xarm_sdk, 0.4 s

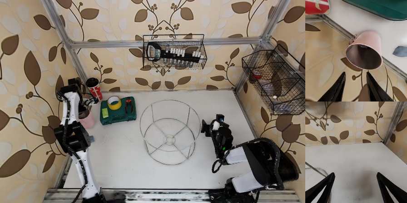R 359 -314 116, 96 -13 -23, -14 -99 -4, 93. L 509 472 159, 25 36 -90, -86 -35 -37, 43. Camera -107 42 879, 66 -3 -75, -9 -100 -4
right.set_servo_cartesian([359.2, -313.8, 116.0, -171.3, -76.4, -16.5])
right.set_gripper_position(850)
left.set_servo_cartesian([508.5, 472.0, 159.1, -157.4, 12.8, -62.5])
left.set_gripper_position(393)

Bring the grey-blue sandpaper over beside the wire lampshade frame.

right.set_servo_cartesian([359.2, -313.8, 116.2, -171.3, -76.4, -16.6])
left.set_servo_cartesian([486.8, 457.7, 159.3, -154.2, -0.4, -43.4])
left.set_gripper_position(396)
